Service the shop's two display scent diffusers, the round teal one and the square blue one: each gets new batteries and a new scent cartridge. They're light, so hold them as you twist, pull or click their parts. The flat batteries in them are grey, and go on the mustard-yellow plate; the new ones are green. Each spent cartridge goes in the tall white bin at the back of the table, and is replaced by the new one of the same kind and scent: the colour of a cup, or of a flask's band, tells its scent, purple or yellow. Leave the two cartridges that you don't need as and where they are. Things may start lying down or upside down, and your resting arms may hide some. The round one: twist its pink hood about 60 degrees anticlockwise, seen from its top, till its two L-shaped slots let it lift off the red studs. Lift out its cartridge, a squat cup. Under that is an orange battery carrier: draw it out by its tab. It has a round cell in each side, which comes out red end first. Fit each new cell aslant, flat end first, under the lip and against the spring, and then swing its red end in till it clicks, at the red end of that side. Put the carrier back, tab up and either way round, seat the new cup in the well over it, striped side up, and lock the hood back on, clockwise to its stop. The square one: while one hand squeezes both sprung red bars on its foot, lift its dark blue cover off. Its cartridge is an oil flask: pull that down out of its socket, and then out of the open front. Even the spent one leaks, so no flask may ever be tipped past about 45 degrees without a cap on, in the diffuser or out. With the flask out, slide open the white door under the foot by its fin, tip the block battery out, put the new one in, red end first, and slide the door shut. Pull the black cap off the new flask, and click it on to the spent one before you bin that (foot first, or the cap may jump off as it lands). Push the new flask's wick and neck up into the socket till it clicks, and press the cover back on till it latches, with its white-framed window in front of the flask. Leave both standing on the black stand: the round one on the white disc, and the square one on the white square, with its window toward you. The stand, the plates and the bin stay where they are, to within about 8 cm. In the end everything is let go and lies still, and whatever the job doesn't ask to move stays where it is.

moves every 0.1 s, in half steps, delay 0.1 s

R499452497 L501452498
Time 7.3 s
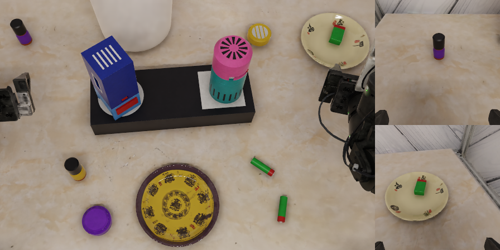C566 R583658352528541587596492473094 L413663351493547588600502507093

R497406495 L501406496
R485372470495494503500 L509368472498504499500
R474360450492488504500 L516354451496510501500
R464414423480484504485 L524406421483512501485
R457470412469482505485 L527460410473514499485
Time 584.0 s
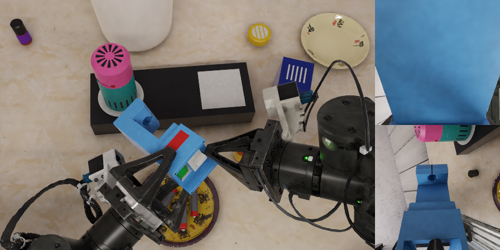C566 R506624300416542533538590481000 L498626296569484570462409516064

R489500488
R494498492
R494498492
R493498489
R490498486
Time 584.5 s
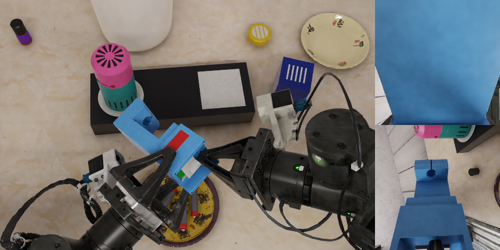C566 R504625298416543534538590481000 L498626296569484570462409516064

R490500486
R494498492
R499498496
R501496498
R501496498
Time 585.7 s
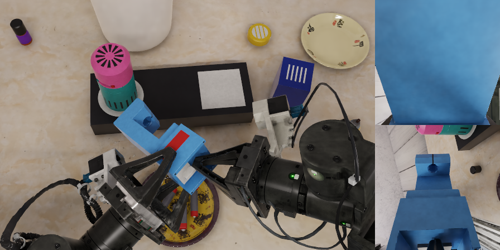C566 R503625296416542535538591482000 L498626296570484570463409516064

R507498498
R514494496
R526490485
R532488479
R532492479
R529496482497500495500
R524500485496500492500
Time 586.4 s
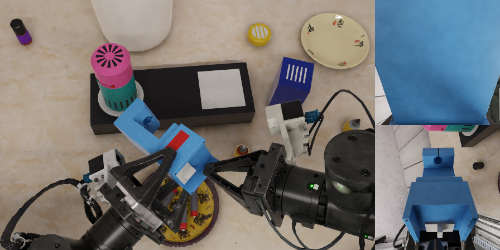C566 R506621292415539535536592484000 L498626296570484570463409516064

R521498488497500495500
R518496489
R518490491
R518488491
R518488491
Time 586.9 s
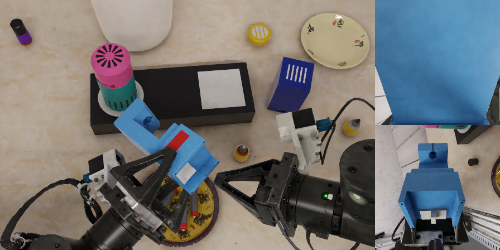C566 R510621289415541534537591483000 L498626296570484570462409516064

R513488494
R509490499
R506488502
R505486504
R505484504
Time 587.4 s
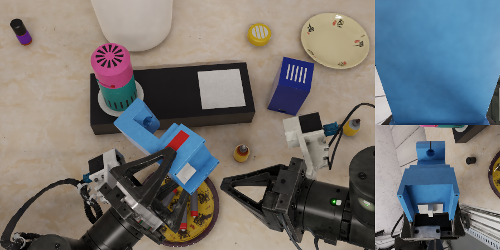C566 R511621288415541534537591482000 L498626296570484570462409516064

R505484504
R503484503
R501490503
R501496503
hold
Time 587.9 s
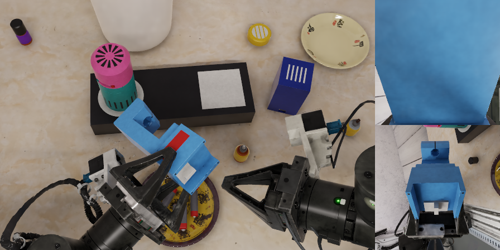C566 R511619288415541534537591483000 L498626296570484570462409516064

hold
hold
hold
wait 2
R516514503513494494514
R532530504527486490509
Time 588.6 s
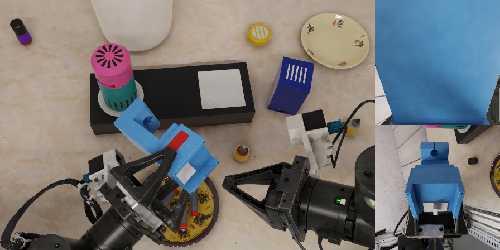C566 R512619288416541534538591484002 L498626296570484570462409516064

R546546502536480487514
R546566494540472481506
R542568487540466480513
R537568485541462478509
R535568482542460480514
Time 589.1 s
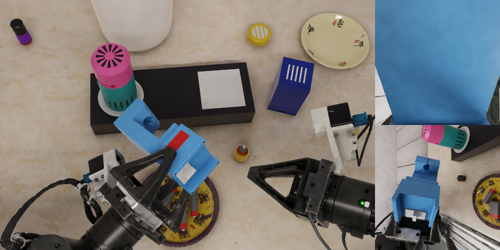C566 R522625292417539539545589507023 L498626296570484570462409516064

R533568482544458481509
R529570482544458483510
R525568483544456483505
R519568487544456483500
R516572495543456485500
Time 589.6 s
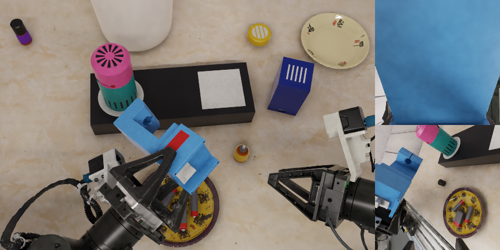C566 R531635295417540538553576537039 L498626296569484570462409516064

R513576500543456485500
R509576505545458485500
R505574510549458487500
R503572518552460488500
R501572528556464489509
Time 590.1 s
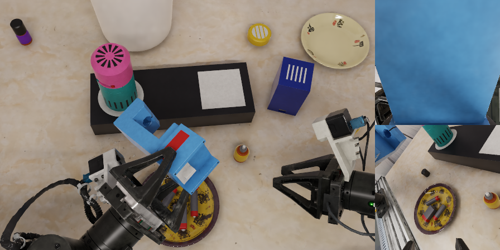C566 R536649299415543530552558563039 L498626296569484570462409516064

R500570534556464489509
R496568539558466490508
R494568544558468492500
R493542529546476496500
R493538527543478497500
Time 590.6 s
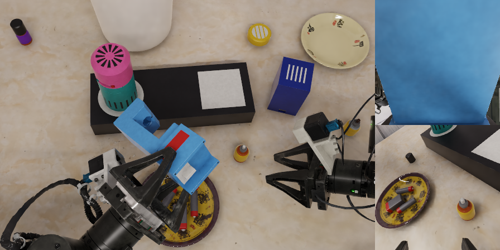C566 R537666308414544525542535584051 L498626296569484570462409516064

R492532525539478496500
R493538523533478496500
R491522514523484499500
R492514512523486501500
R492516506518488502500
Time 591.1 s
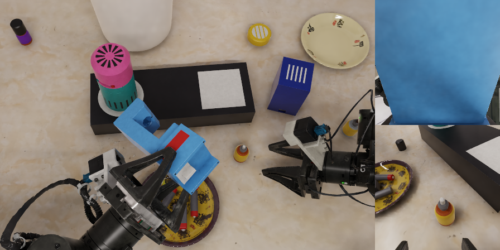C566 R537673314414543526535514593051 L498626296569484570462409516064

R491520503512488502500
R490518499509488503500
R490514499508490502500
R491514497506490502500
R490514492503490503500
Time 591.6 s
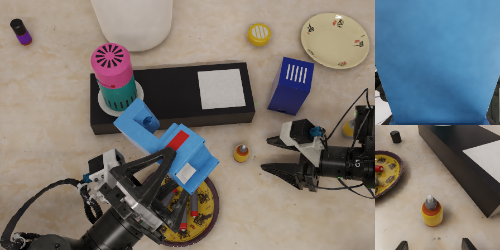C566 R537676318414543527531502595051 L498626296569484570462409516064

R492516493501492503500
R491514489499492504500
R490510484496494505500
R489506482494496506500
R490504480492496506500
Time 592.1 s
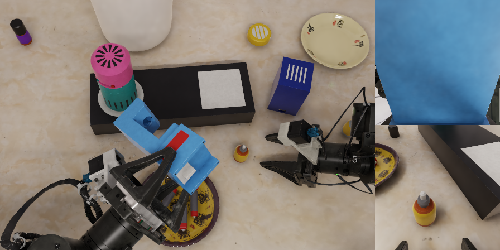C566 R537678320414543527528496596051 L498626296569484570462409516064

R490504478489496507500
R489506475487496506500
R491506476487496506500
R492504479490496505500
R493504483492498504500
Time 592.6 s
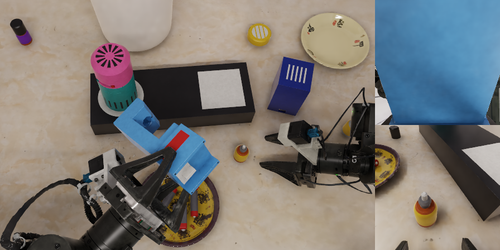C566 R537678320413542526527498596051 L498626296569484570462409516064

R494502487
R497502491
hold
hold
hold
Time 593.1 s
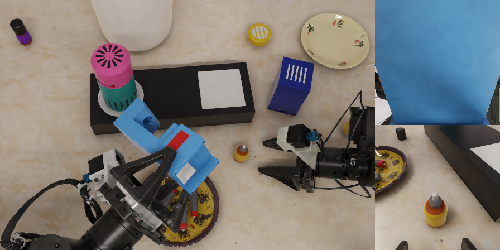C566 R536679317412541523526501597051 L498626296569484570462409516064

R485506506
R472512510
R461518515
R466518520
R476512528506506496500
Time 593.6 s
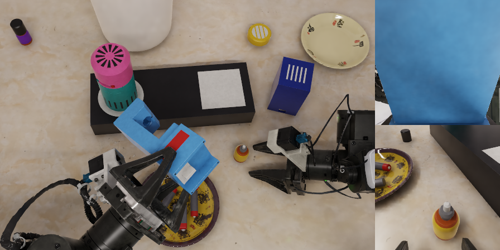C566 R531681316411540520523504597051 L498626296569484570462409516064

R489506528508508496500
R491506527508508496500
R492508525506508496500
R487510519504506495500
R487510519506506496500
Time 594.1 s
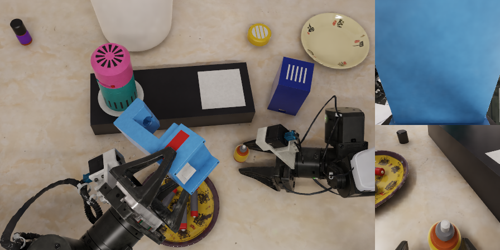C566 R527682318411540521524503597051 L498626296569484570462409516064

R489510520506506494500
R491510520506506494500
R496506520506506494500
R500506519506506496500
R505504518506506496500
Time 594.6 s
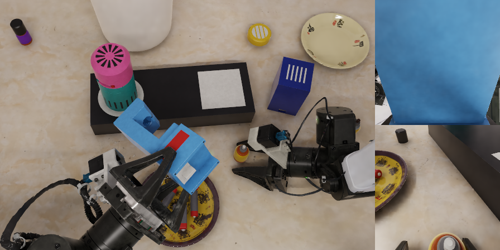C566 R524683318411540521524504597051 L498626296569484570462409516064

R505504516506506496500
R505502516506506496500
R505502516506506496500
R504502514506504496500
R503502509
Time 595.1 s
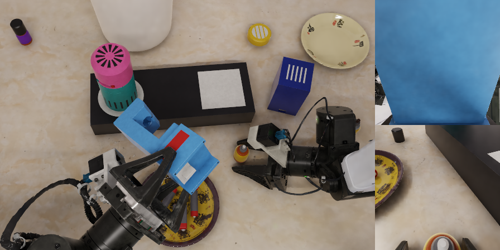C566 R525683320412541522526502597051 L498626296569484570462409516064

R502502507
R501500504
hold
hold
hold
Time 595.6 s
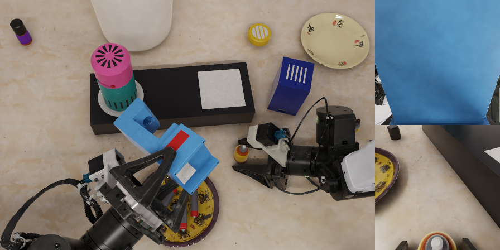C566 R525684320412542524527501596051 L498626296569484570462409516064

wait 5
R500500500500500500460
R500500500500500500460
R500500500500500500469
R500500500500500500474
R500500500500500500474
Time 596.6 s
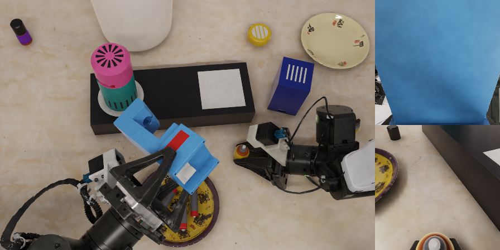C566 R525684321412542524527501596027 L498626296569484570462409516064

R500500500500500500474
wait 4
L506502502511502510490
L511502504522506522490
L516504501532510531490
L518500502537512535490
L522504497541514537490
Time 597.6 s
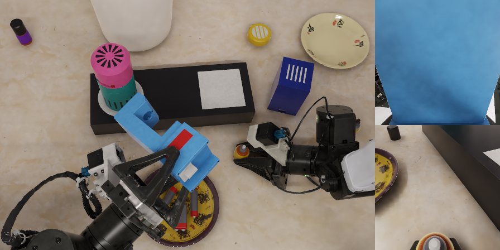C566 R525684321412542524527501596027 L499627297572484568471405509064

L525506495542516539490
L525508494544516540490
L523506493544516538490
L521508492546518538490
L519510494546518538490
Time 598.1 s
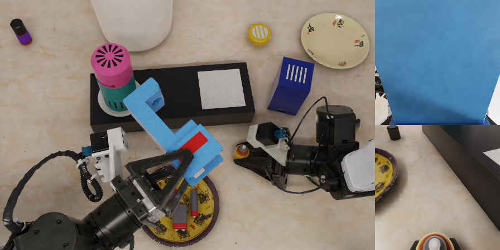C566 R525684321412542524527501596027 L502628297580486559492401488064

L517510493547518536490
L518508491548518535490
L516508490550518533490
L515508492551518531490
L511510491551518531490
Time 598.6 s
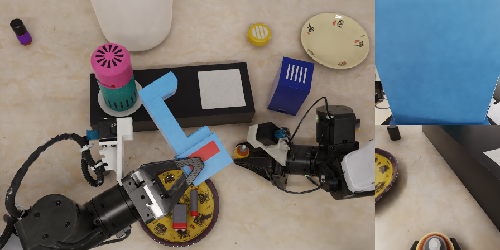C566 R525684321412542524527501596027 L503630298587490548510408463064

L511508491551520530490
R500470500 L508506490548518526490
R500440500 L508504490545518523490
R500422500 L506504489540516519490
R500434500 L503504491542516518490
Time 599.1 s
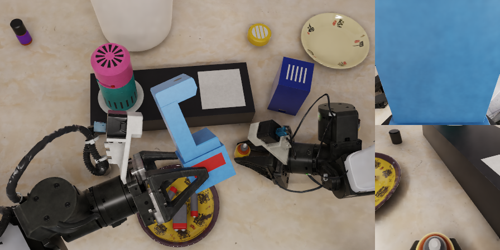C566 R525681320412542524527501596027 L504632297592494538519421441064

R500466494494500500490 L501506492546518519490
R496468473488496498490 L500504494545518517490
R492448461491492497490 L501504492541518516490
R487420458494488498490 L501502490540516513490
R488438467496490499490 L501502490528512509490
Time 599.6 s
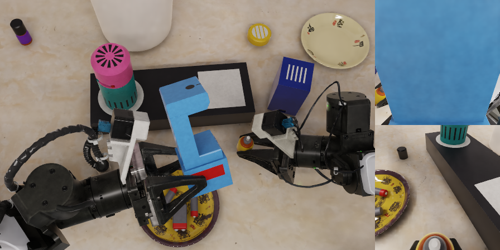C566 R524668319412541523525499597027 L504633296596497527520441422064

R488448460491490497490 L500502494528512509490
R487450449487488496490 L497504495528512509490
R485430444491486497490 L494504498533512509490
R488440460494490498490 L497504497525510506490
R490444459492490498490 L497504495527512507490
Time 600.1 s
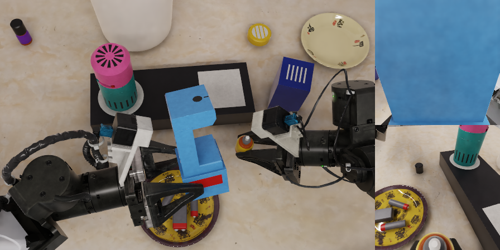C566 R521654313411542518518497598027 L503634296598499520517456412064

R488446452489488496490 L496502494530514506490
R486428447491486495490 L493500496534514507490
R490440459497488497490 L495500496526510504490
R491442457495490496490 L494502492526512504490
R493444451491490495490 L494502492528514505490
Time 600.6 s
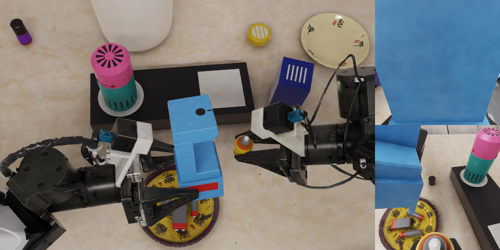C566 R519642307411543511511497599027 L502635295599500513513471405064

R488432448491488495490 L491504495530514506490
R492438460497490497490 L493504496523510506490
R495450463495492496490 L494506494522510505490
R497464465493494496490 L494508494520510504490
R496464467493494496490 L492506498518508504490
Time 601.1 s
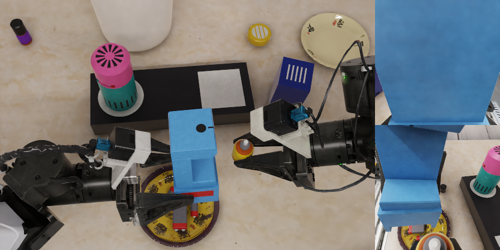C566 R517631301411545504505499600027 L501636294600501507507485401064

R497462472497494497490 L494506498514508502490
R497466476 L496506499511506504490
R499472479 L496506499508506502490
R499476479499496497490 L496504499508504502490
R500474481 L496504501506504502490
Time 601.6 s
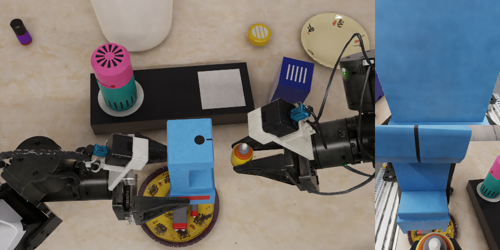C566 R516626297411546501501501600027 L500636293600501503503494400064

R499474483 L496504501506504502490
R499474483 L496504501506504502490
R501480485 L497504501
R500482487 L499506502
R501486492 L499506504
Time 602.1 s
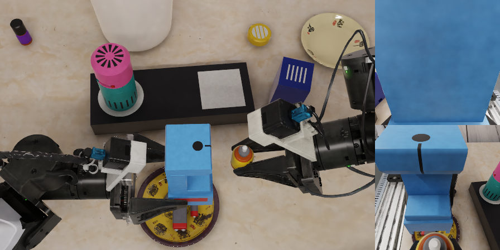C566 R515623296412547499500501600027 L499636293600501501501499400064

R501488492 L499506504
R500488494 L499504504
R500488494
R502488494
R501492496
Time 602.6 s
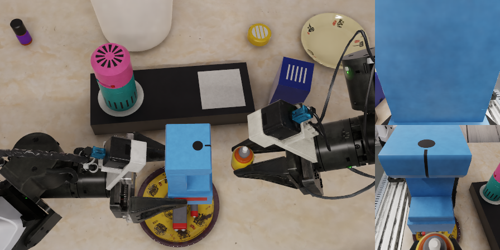C566 R515622295412547499500501600027 L499636293600501500500499400064

hold
hold
hold
hold
R479508499
R461514498499498502490
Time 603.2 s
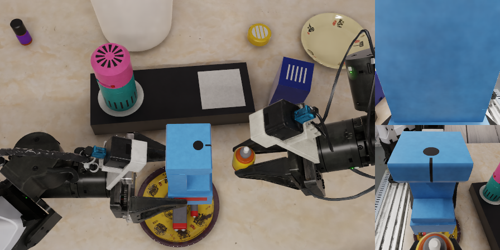C566 R515621295412547500500501600027 L499637293600502500500498400064

R460514500
R464518507
R467516512
R467516512
R475516513
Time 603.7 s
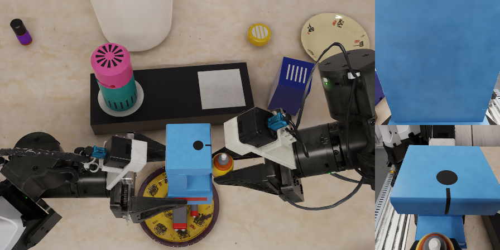C566 R508622292411546497497501600027 L499637293600502500500498400064

R480516515
R481516513
R480518510
R478518510
R476514509
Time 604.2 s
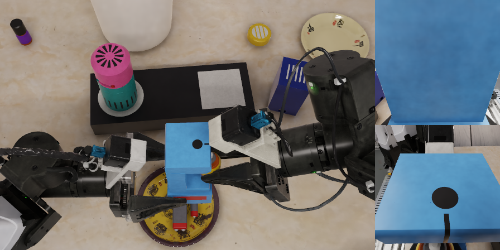C566 R504623293412547498499502600027 L499636294600502501501498400064

R476510509 L501500496
R482506509504500506490
R491506510
R493506508
R496508507
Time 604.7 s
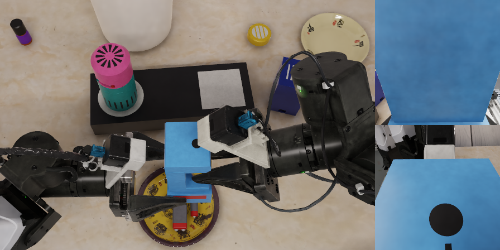C566 R502623293412547498499503600027 L499636294600502501501498400064

R496508505
R497508503
R497506501
R499504502
hold
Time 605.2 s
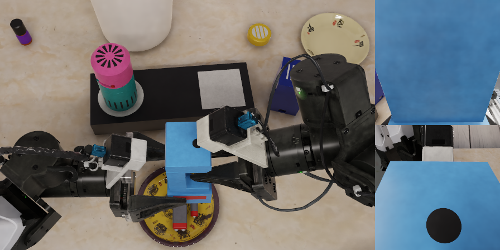C566 R501624294411545499499501600027 L499637294600502501501497400064

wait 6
R500502500496500499490
R499504502
R499504502
hold
hold
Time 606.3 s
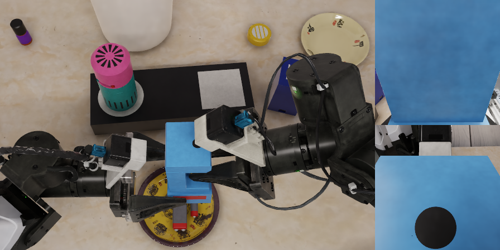C566 R501625294411546499499502600027 L499637294600502501501498400064

hold
hold
hold
hold
R501496498
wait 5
R497492501
R497488503
R499478504
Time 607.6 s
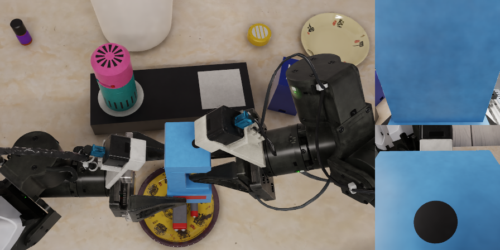C566 R501625294411546498499503600027 L499636294600502501501498400064

R498468506
R496464505
R497466503
R499470502
R499468502
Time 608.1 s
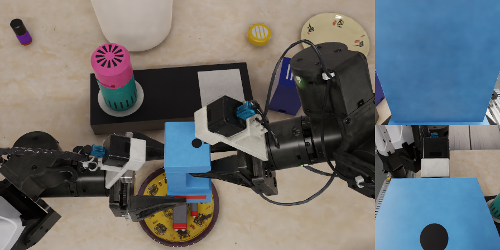C566 R500620294411546498499503600027 L499636294600502501501498400064

R499470504
R496472505 L500506500
R498476506507502504490 L500510500
R498476508507502504490 L500510500
R498476508507502504490 L500510500
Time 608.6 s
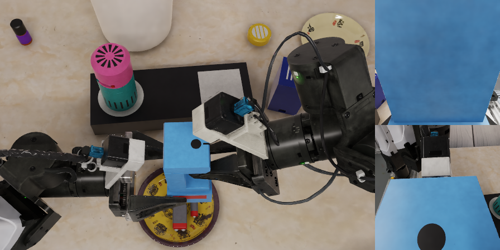C566 R501619294412548496498506600027 L499635294600500501501500400064

R498476508509502505490 L500510500
R498476508509502505490 L499510502
R497478509509500505490 L499510502
R498478508509500505490 L499510502
R498482508509500505490 L500512500494500504490
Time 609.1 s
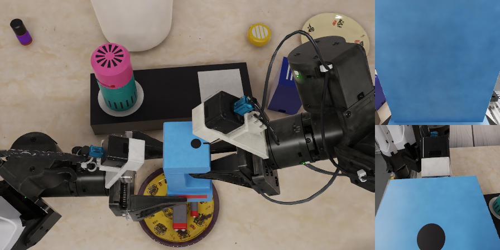C566 R501618294412548496499506600027 L499635294600500501501500400064

R498486508507500504490 L499516497494500504490
R498488506507500504490 L499518497494500506490
R496488505507500504490 L499516497494500506490
R496488505507500504490 L499516497494500504490
R496486505505500504490 L499516497494500504490
R497486503505500504490 L499516497494500504490
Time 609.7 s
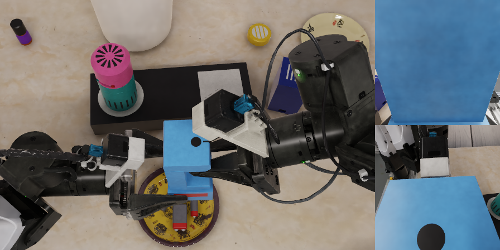C566 R501618294412548497499505600027 L499634294600500502502500400064

R497486503505500504490 L499516497494502504490
R497488503505498504490 L499514497494502504490
R497488503504498506490 L499514496494502504490
R497488503504498506490 L499514496496502505490
R497488501 L499514496496502505490
R499496497 L499510496
R498496499 L499510496
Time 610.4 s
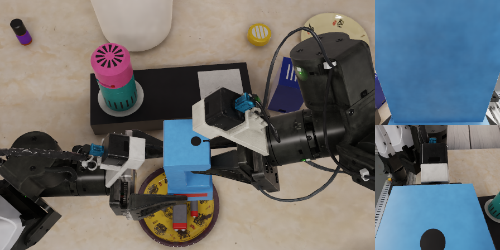C566 R500617295412548498499504600027 L499635294600500502502499400064

R498496499 L499510496
R498496499 L499510496
R499496497 L499510496
R498496499 L499508497
L499508497
L499508496
L499508496
L499508496
R500504500 L499508496
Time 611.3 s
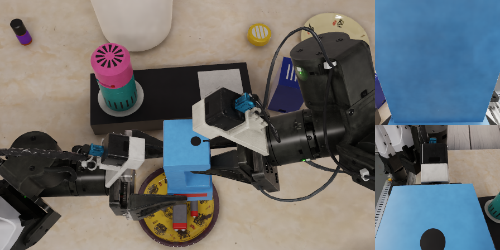C566 R500617295412547498499503600027 L499635294600500502502499400064

R500510500 L499508496
R500518500 L499510496
R503524499 L501510496
R503528499 L501510496
R503524497 L501508496
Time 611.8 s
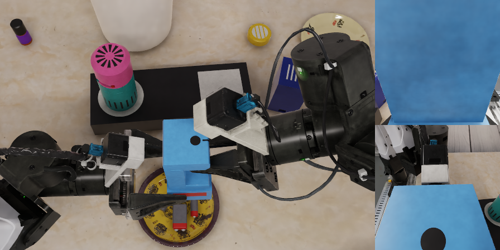C566 R500617295411545497498503600027 L499635294600501502502500400064

R503522497 L501506496
R503520497 L501504496
R503520497497502495490 L501504496
R503520497497502495490 L501504496
R503520497497502495490 L501504496
R501518496 L501502496
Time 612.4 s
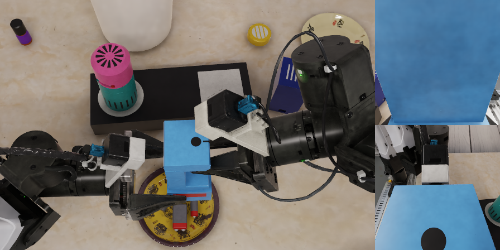C566 R500618295411545497498503600027 L499636294600502502502499400064

R501514498
R500510500
R500510500 L501496498
R500510500 L500496500
R502510501 L500496500
R501508503 L500496500
R501508503 L500494500
R501506503 L500494500
